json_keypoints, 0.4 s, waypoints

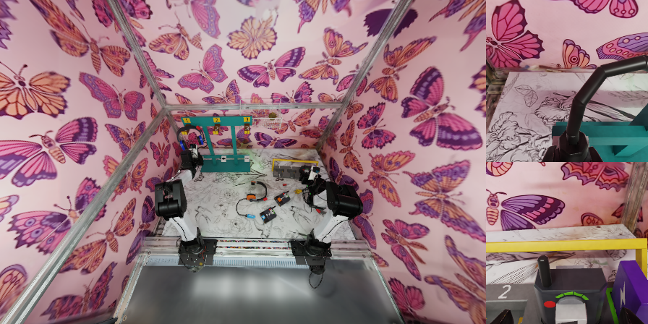R 433 -379 96, 98 -8 -16, -9 -100 -2, 74. L 526 375 159, 90 1 -43, 1 -100 0, 20. Camera -107 35 872, 63 3 -78, 2 -100 -2
{"right": {"points": [315.2, -368.8, 115.4, 437.5, -332.0, 97.6, 429.0, -425.8, 95.3]}, "left": {"points": [417.9, 373.6, 210.5, 526.6, 354.6, 159.1, 526.2, 394.8, 159.1]}}

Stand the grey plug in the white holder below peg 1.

{"right": {"points": [296.2, -350.7, 153.4, 409.1, -305.4, 111.2, 396.5, -394.3, 85.5]}, "left": {"points": [417.9, 373.6, 210.5, 526.5, 361.6, 159.1, 526.2, 387.7, 159.1]}}
